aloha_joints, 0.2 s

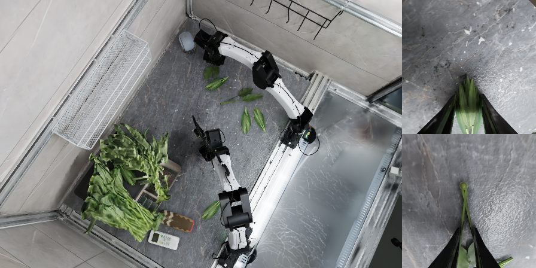R joints -8 150 134 -70 11 66, 510 -412 14, 4 -20 -98, -97 -25 1, 24. L joints -47 119 78 -31 -9 -25, 321 -8 14, 31 -11 -95, -36 -93 -1, 43. Camera 235 199 1312, 11 -19 -98, -86 -50 0
[-0.823, 2.082, 1.361, -0.541, -0.150, -0.437, 0.45, -0.142, 2.616, 2.342, -1.218, 0.195, 1.160, 0.25]

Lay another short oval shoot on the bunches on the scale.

[-0.807, 2.020, 1.412, -0.642, -0.146, -0.404, 0.42, -0.123, 2.578, 2.382, -1.312, 0.194, 1.153, 0.22]
